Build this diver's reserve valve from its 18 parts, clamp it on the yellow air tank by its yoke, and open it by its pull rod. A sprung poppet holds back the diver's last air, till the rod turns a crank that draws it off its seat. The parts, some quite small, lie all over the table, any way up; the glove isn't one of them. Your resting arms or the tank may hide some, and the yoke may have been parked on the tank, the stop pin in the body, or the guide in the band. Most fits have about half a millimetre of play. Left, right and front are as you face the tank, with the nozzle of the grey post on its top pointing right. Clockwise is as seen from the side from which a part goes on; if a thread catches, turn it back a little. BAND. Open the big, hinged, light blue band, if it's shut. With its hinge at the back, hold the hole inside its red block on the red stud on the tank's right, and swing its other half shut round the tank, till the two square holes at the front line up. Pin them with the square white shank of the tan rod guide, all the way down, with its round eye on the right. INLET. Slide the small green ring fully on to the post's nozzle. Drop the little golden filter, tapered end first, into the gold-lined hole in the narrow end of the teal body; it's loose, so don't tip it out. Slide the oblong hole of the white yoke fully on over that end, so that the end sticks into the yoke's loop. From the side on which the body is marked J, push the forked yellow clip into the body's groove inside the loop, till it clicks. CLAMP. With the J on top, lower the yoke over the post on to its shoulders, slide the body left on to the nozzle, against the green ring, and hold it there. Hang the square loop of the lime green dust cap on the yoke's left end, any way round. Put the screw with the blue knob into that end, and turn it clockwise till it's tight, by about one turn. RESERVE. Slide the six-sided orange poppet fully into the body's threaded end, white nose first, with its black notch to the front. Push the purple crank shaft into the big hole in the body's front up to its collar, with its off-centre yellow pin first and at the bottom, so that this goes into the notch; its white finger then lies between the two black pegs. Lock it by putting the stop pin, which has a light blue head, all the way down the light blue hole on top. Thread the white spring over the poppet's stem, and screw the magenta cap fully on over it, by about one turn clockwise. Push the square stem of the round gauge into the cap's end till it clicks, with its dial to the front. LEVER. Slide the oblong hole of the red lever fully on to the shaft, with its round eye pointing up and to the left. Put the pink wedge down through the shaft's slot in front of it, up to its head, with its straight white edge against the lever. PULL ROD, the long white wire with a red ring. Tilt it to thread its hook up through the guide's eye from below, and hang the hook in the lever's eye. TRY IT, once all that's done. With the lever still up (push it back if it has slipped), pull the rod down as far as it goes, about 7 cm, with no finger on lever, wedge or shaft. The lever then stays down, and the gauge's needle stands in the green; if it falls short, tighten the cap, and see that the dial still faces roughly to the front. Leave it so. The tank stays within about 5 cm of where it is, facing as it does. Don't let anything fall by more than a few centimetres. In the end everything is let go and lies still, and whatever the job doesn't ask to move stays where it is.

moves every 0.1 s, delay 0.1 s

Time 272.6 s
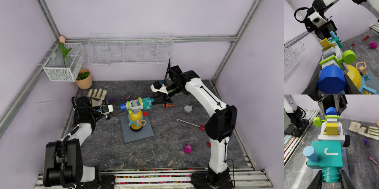C550 R513656364417551479474499597033 L477655356597501523518560422038

R496500499 L503497498566500517490
R496500499 L503497497565500516490
R496500499 L503497497564500516490
R496500499 L503498497562500516490
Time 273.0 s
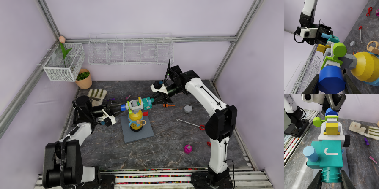C550 R513656364417551479474499597033 L477655356597502523504596473038

R496500499 L503498496553500514490
R496500499 L503498496543500511490
R496500499 L503498497527500507490
R496501499 L503498497516500504490
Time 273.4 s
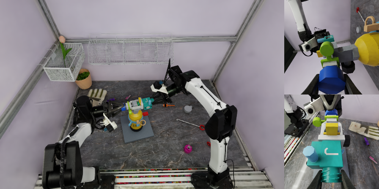C550 R513656364417551479474499597033 L477654356597503524492597522038

R496500499 L503498497508500502490
R496500499 L503498497504500502490
R496500499 L503498497
R496500499 L503498497
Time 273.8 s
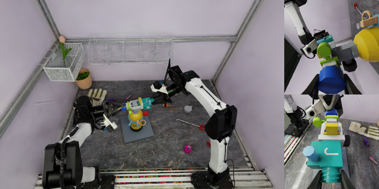C550 R513656364417551479474499597033 L477654356597503525489594531038

R496500499 L502498497
R496500499 L502498498
R496500499 L502498498
R496500499 L501498498
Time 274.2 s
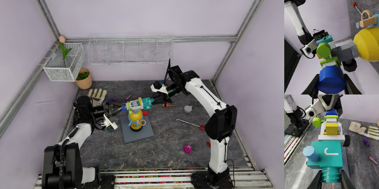C550 R513656364417551479474499597033 L477654356597503526488594531038

R496500499 L501498498
R496500499 L501499498
R496500499 L501499498
R496500499 L500500499
R496500499 L499501499
R496500499 L499501499500501500526
R496500499 L499501499500501500526
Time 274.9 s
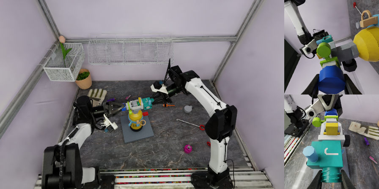C550 R513656364417551479474499597033 L477654356597504526488594531038

R496500499 L499501499500501500523
R496500499 L497502501
R496500499 L497504502
R496500499 L497504502
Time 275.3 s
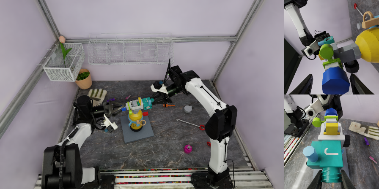C550 R513656364417551479474499597033 L478653355597503524489594533062

R496501499 L498504502
R496500499 L498507500487498497500
R496500499 L499509499476498494500
R496500499 L499509499458498490500
